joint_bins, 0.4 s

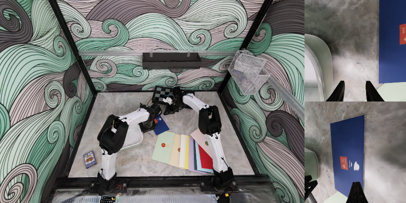R joints 20 140 120 -58 -35 2, 453 -38 59, -3 59 -81, 36 -74 -56, 0. L joints -35 113 83 -56 -7 -56, 319 95 57, 13 6 -99, 35 -94 -1, 35. Camera -151 66 890, 66 -1 -75, -1 -100 0

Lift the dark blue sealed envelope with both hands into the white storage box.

128 129 121 136 128 128 0 139 140 143 137 143 131 97
